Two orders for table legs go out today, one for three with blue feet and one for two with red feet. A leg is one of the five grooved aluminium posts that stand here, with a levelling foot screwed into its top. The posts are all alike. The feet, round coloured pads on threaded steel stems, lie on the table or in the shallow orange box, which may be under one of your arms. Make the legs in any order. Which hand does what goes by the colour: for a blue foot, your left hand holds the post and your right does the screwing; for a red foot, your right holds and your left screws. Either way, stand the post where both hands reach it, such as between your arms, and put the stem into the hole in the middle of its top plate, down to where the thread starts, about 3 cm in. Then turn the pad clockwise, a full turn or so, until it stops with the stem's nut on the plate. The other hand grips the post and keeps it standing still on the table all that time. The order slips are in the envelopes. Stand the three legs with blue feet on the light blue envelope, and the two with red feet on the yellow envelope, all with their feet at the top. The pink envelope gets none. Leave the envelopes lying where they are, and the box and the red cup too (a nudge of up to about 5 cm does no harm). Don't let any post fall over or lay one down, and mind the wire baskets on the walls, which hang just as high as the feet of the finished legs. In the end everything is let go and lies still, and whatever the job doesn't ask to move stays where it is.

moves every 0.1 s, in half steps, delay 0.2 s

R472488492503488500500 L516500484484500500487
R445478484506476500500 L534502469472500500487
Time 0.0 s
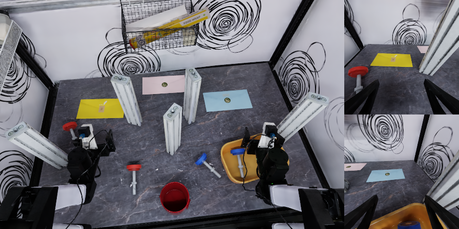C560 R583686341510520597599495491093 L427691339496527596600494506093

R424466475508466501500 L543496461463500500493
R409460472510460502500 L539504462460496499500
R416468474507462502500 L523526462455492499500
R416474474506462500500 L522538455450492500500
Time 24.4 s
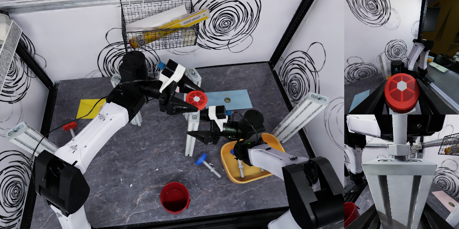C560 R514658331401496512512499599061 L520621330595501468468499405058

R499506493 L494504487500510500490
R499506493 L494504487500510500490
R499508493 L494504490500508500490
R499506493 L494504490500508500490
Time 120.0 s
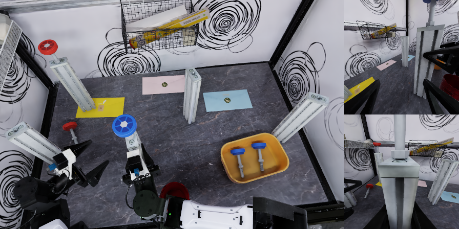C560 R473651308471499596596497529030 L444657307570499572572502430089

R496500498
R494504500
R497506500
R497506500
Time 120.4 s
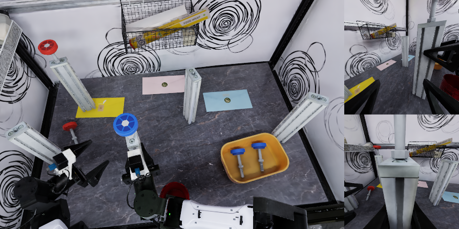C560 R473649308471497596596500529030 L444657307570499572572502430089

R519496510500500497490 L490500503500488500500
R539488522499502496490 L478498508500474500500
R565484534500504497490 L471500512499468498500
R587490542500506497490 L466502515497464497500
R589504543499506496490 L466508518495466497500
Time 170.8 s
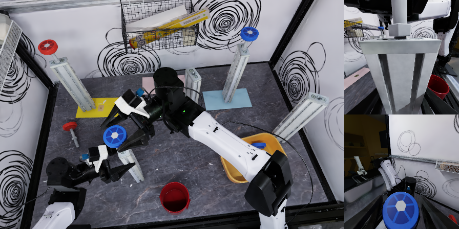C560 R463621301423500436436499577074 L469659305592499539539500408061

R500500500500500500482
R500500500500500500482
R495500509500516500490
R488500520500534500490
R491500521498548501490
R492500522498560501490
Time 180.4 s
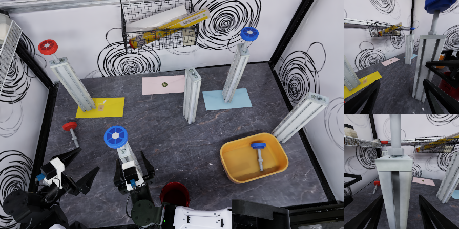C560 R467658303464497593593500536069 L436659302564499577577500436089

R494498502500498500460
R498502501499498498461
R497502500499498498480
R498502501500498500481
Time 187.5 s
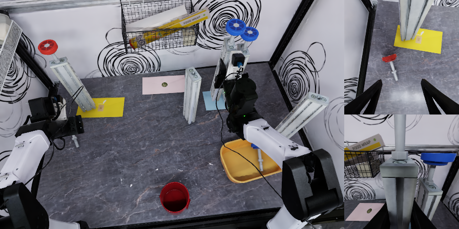C560 R546641388493494600600500507030 L399686343488586549597500525081

R497524513514498507490 L449520517466468487500
R500516506514498507490 L455524512468470487500
R501514502514498507490 L460526505470472489500
R500522500509498505490 L469528497477478491500
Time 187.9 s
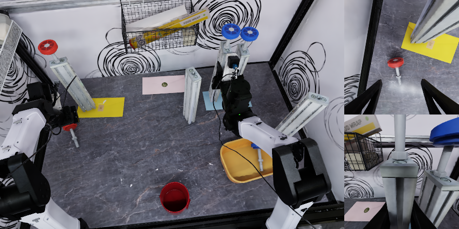C560 R546649392492495600600500508030 L392690349487593534592499538081

R500536500504498505490 L478524495481482493500
R498548501500498503490 L485516492489488496500
R497552503497498503490 L489504496493490498500
R497550503496498501490 L490498498496494501500
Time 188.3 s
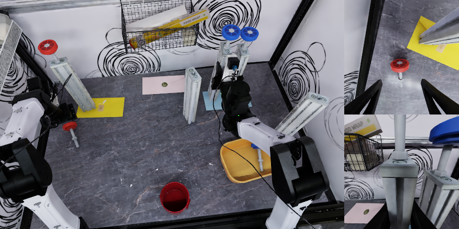C560 R545649392492493599600500508030 L388694350489597523589499545081

R498540501 L489496499498494501500
R497536500498496501490 L490496501498494501500
R497540500497496503490 L490498501498494501500
R496544501496496501490 L490498501
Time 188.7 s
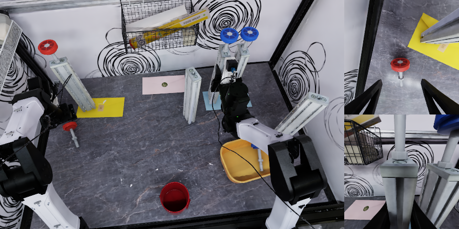C560 R545653392492496600600499508030 L388695350490597520588499547081

R497550500493498501490 L493498501
R498550501493498501490 L496500498
R498548501493498501490
R498546501
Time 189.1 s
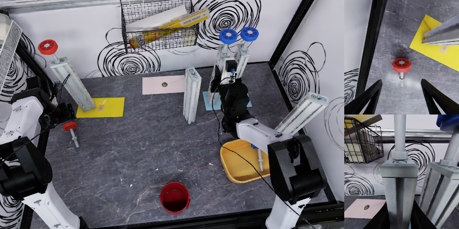C560 R545654392491496600600499509030 L387694350489597519587500549081

R498542501
R500540500
R500540500
R500540500
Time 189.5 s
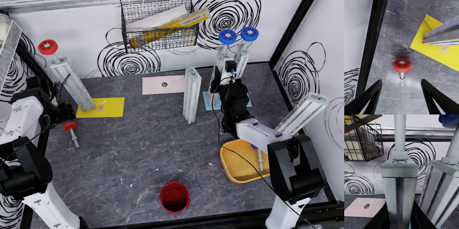C560 R545655392491498600600499509030 L387694350489598519587500549081

R500534500
R501524502
R501522502
R501522502
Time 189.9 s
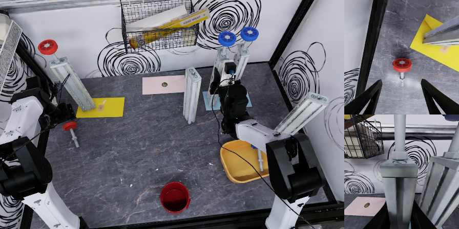C560 R545657392490498599600499510030 L387694350489598519587500549081

R500522500
R500522500494500500490
R498522501493500498490
R498522501493500498490
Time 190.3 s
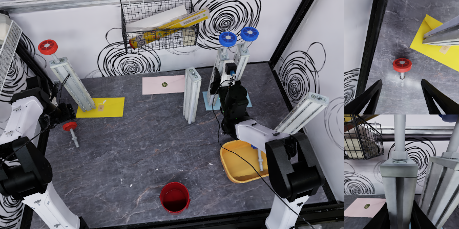C560 R545657392490496599600500510030 L387694350489598519587500549081

R498522501493500498490
R498522501493500498490
R498524501493500498490
R498526501493500498490
R498526501493500498490
R500526500493500498490
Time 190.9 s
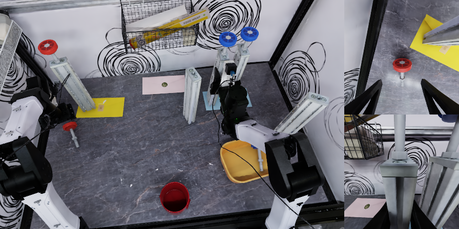C560 R545657392490495599600500510030 L387694350489598519587500549081

R500526500493500498530
R500526500493500498530
R500530500490500498523
R500548503484500493500
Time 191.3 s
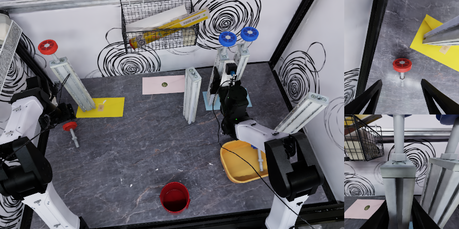C560 R545656392490494599600501510037 L387694350489598519587500549081

R500554503479500491500
R500554503479500491500
R500550503482502491500
R501544502484502493500
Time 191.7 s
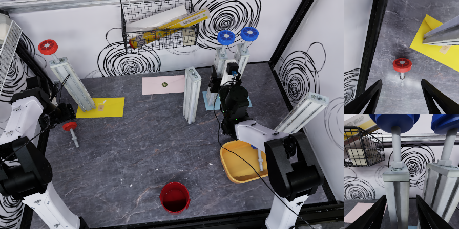C560 R545654392490490599599503510059 L387694350489598519587500549081

R505532472488502495500
R506518442495500497500
R516498419499502498500
R522452411511504501500
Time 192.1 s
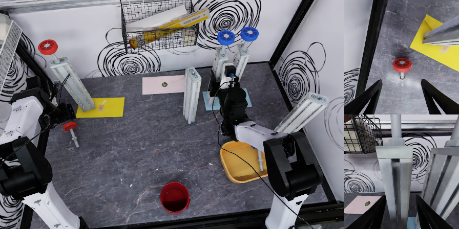C560 R545660391490498599599501510059 L387694350489598519587500549081

R519418414522504505500
R532414423524508506500
R549428430521514506500
R562440434519518505500
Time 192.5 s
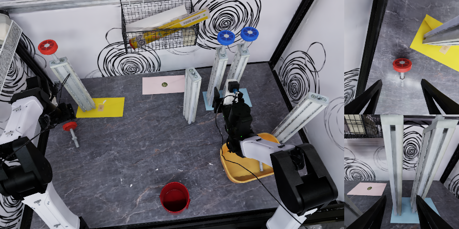C560 R549668376491507599600499509059 L387694350489598519587500549081

R549442456518514503500
R556444458518516503500
R565444456517518504500
R576448444517520504500
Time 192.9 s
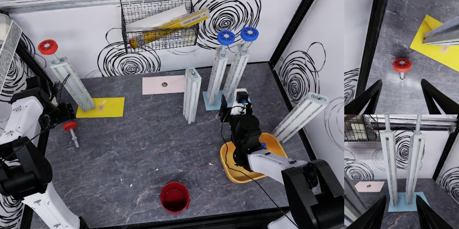C560 R555667366495505600600499505059 L387694350489597519587500549081

R559446458517518504500
R557448460517518504500
R562454456515518503500
R577458443515520503500
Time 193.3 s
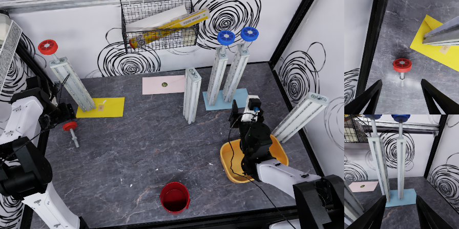C560 R564666360503505600600499497059 L387694350489597519587500549081

R561454457515516503500
R556456458514516501533
R559460455513516503533
R573470444511518501517
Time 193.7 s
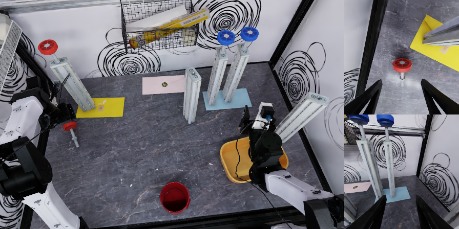C560 R574664353511503599599499489059 L387694350489597519587500549081

R556472458508514501500
R552474459508512501500
R555478457506512500500
R567482446506516500500
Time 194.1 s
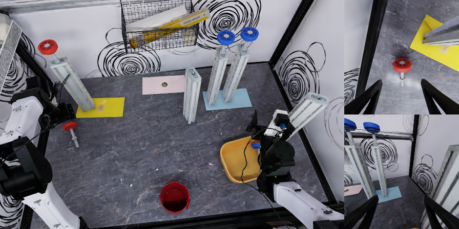C560 R584662345520500598598500480091 L387694350489597519587500549081

R564480446506514500500
R555482454504512499500
R546488459504508499500
R525490474
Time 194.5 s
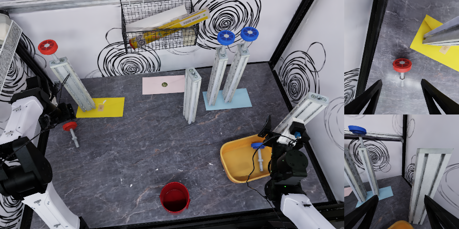C560 R596661337530499595595500470091 L387694350489597519587500549081

R520492480503502500500
R518486485504502499500
R521482482504504499500
R520482483506502498500
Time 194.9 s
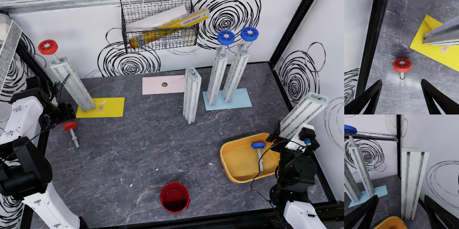C560 R602662333534500594594500466091 L387694350489597519587500549081

R514482486506502498500
R514486491
R510484497
R513480500507502499500
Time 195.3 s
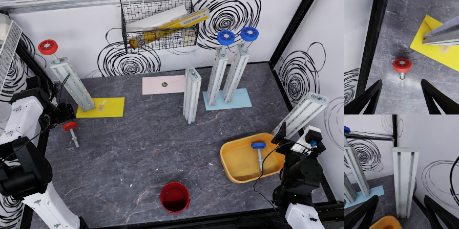C560 R606662331537500593593500463091 L387694350489597519587500549081

R513480503507502499500
R510476502509500498500
R506468500510500497500
R501462502513498497500
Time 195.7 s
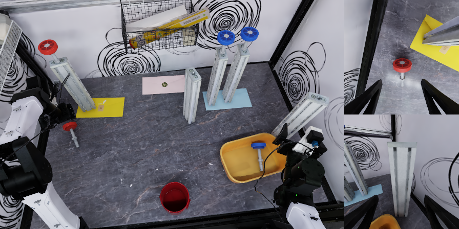C560 R608664331538503593593499462091 L387694350489597519587500549081

R498462501513498497500
R498462501513500497500
R500462500513500497500
R500462500513500497500
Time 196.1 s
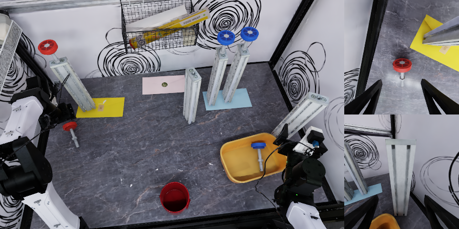C560 R608664331537503593593499463091 L387694350489597519587500549081

R500466500510500497500
R501472502509500498500
R501484502
R500496500
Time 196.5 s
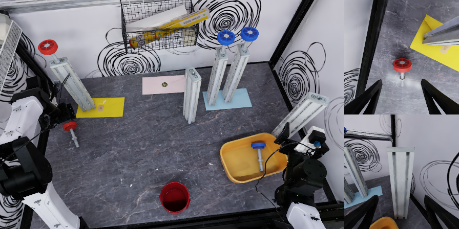C560 R608661331537499593593500463091 L387694350489597519587500549081

hold
R500504500
R500504500
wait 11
R508502525 L497522505
R516500550 L493546511
R524494569 L490568516
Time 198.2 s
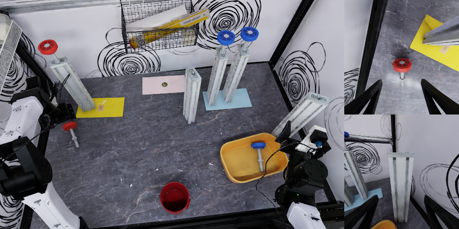C560 R608659331537497593593500463091 L387695350489597519587500549081

R526482572 L488580520
R523470562510500497500 L488576520
R519468554513500497500 L488562520
R515476540510500497500 L488544520
